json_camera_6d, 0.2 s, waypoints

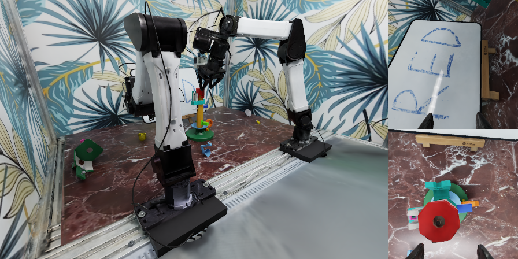R 54 -187 763, -24 70 67, 78 -27 56, 50. L -142 -117 764, 33 -22 92, 37 93 9, 39. Camera 349, 0 -93 -36
{"right": {"position": [0.054, -0.187, 0.763], "rotation": [-0.577, -0.658, 0.483, 0.780, -0.271, 0.563], "gripper": 0.050}, "left": {"position": [-0.142, -0.117, 0.764], "rotation": [0.870, -0.307, -0.386, 0.366, 0.926, 0.090], "gripper": 0.039}}

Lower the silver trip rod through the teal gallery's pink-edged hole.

{"right": {"position": [0.045, -0.206, 0.755], "rotation": [-0.566, -0.696, 0.443, 0.765, -0.242, 0.597], "gripper": 0.049}, "left": {"position": [-0.197, -0.074, 0.764], "rotation": [0.651, -0.748, -0.128, 0.748, 0.661, -0.057], "gripper": 0.040}}
